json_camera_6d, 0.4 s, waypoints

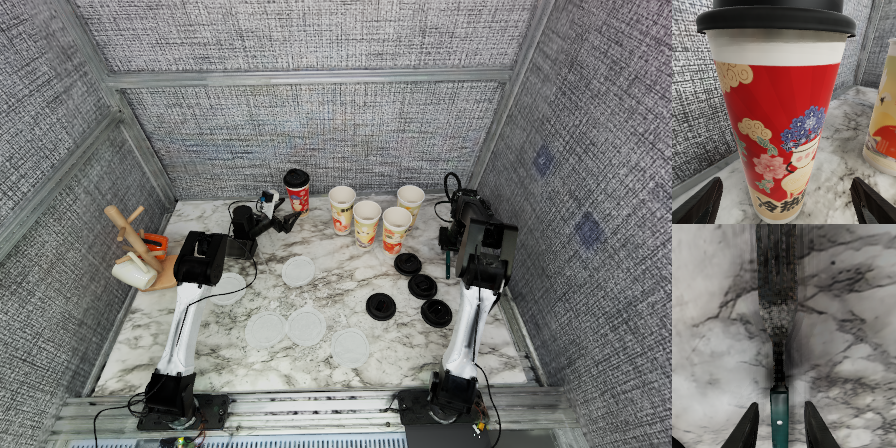R 375 90 1049, 5 55 83, 97 17 -17, 32. L -165 -60 1129, 73 -51 45, 68 53 -51, 92. Camera 874, -2 -66 -75
{"right": {"position": [0.375, 0.090, 1.049], "rotation": [0.229, -0.820, 0.525, 0.972, 0.165, -0.166], "gripper": 0.032}, "left": {"position": [-0.165, -0.060, 1.129], "rotation": [-0.021, -0.682, -0.731, 0.680, 0.526, -0.511], "gripper": 0.092}}

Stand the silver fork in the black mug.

{"right": {"position": [0.374, 0.098, 1.057], "rotation": [0.223, -0.824, 0.522, 0.974, 0.160, -0.163], "gripper": 0.026}, "left": {"position": [-0.186, -0.054, 1.109], "rotation": [-0.095, -0.695, -0.713, 0.861, 0.302, -0.409], "gripper": 0.093}}
